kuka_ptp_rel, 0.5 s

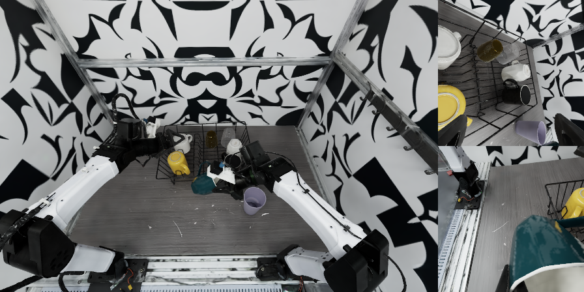R joints 28 76 67 -50 -48 -46, 212 -51 231, -5 81 -58, 100 0 -8, 6. L joints -15 87 73 -21 31 -39, 402 112 254, 55 -68 -49, -13 -65 75, 95. Camera -52 -56 802, 62 -1 -78, -1 -100 1

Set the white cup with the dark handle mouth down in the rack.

R: PTP_REL {A1 2.68, A2 -7.02, A3 -15.49, A4 38.85, A5 11.50, A6 46.91}
R: GRIP(0.0)
L: PTP_REL {A1 -2.76, A2 -14.52, A3 -31.85, A4 52.13, A5 4.92, A6 -39.20}
L: GRIP(95.2)
